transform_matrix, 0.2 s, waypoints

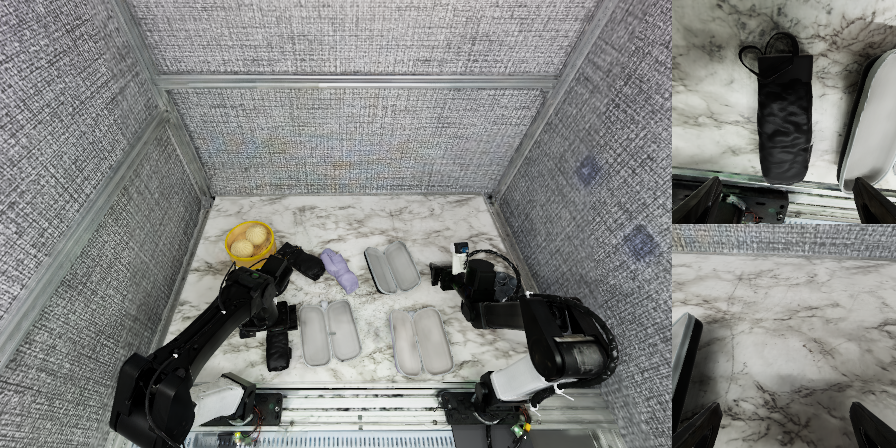R 382 -283 69, 88 10 -47, 11 -99 -1, 92. L 167 233 101, 0 -1 -100, 16 -99 1, 91. Camera -123 68 887, 64 0 -77, 0 -100 0
right matrix: 0.467 0.108 0.878 0.382 0.042 -0.994 0.100 -0.283 0.883 -0.010 -0.468 0.069; gripper: 0.092
left matrix: 0.988 0.155 0.000 0.167 0.155 -0.988 -0.008 0.233 -0.001 0.008 -1.000 0.101; gripper: 0.091

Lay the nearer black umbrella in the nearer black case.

right matrix: 0.466 0.108 0.878 0.382 0.042 -0.994 0.100 -0.283 0.884 -0.010 -0.468 0.069
left matrix: 0.986 0.163 0.027 0.173 0.163 -0.986 -0.016 0.230 0.024 0.020 -1.000 0.090; gripper: 0.086
